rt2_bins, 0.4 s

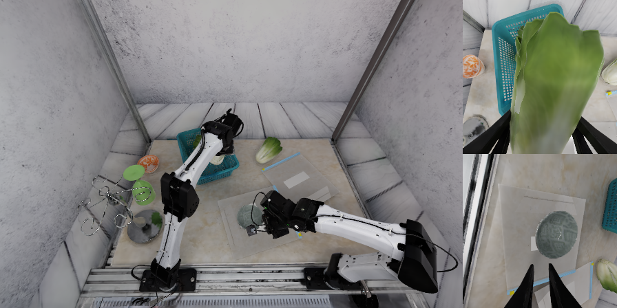R 168 -61 120, 24 31 -92, 89 30 34, 24. L 467 131 218, 49 21 -85, 18 -97 -14, 74. Camera -134 73 878, 66 -1 -75, -1 -100 0

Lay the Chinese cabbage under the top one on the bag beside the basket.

0 129 113 136 137 128 100 192 117 92 129 123 122 117 166
